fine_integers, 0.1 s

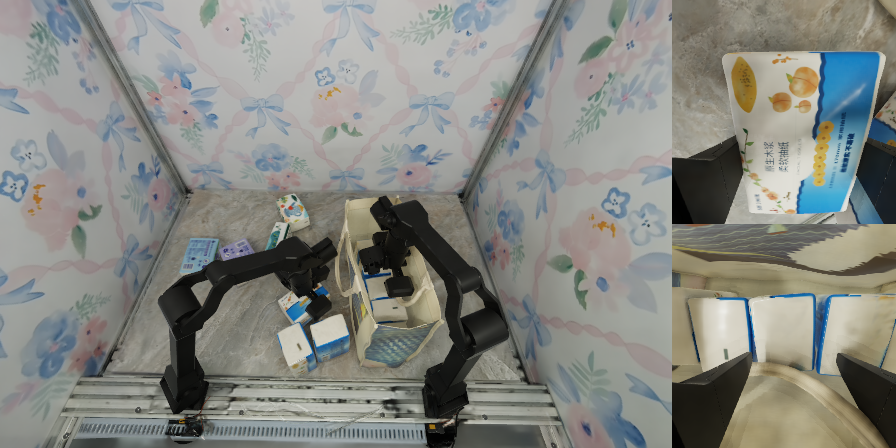R 271 -187 161, -6 4 -100, 99 16 -5, 78. L 243 45 63, 0 1 -100, -73 -69 0, 72. Camera -126 -51 867, 63 1 -77, 3 -100 1
27125,-18685,16100,-19973,-23365,152,7787,24345,4513,6320,-28768,12426,122,7237

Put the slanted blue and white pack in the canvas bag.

26914,-18227,19592,-20321,-23112,-1287,8572,24230,4395,9900,-29344,11789,-58,3134
